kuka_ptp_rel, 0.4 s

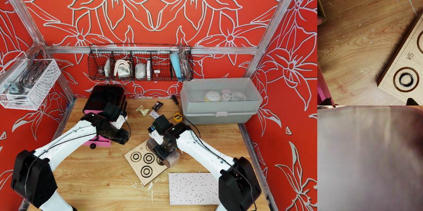R joints 39 96 78 -57 -1 -7, 282 -80 136, 18 17 -97, 70 -71 0, 65. L joints -24 98 80 -53 0 -3, 352 142 143, 30 -14 -95, -36 -93 2, 76. Camera -74 -65 877, 66 2 -75, 2 -100 -1

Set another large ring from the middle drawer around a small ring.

R: PTP_REL {A1 0.39, A2 1.01, A3 -1.60, A4 2.64, A5 0.08, A6 0.32}
R: GRIP(23.7)
L: PTP_REL {A1 6.69, A2 0.24, A3 1.80, A4 -3.31, A5 0.14, A6 0.66}
L: GRIP(76.3)
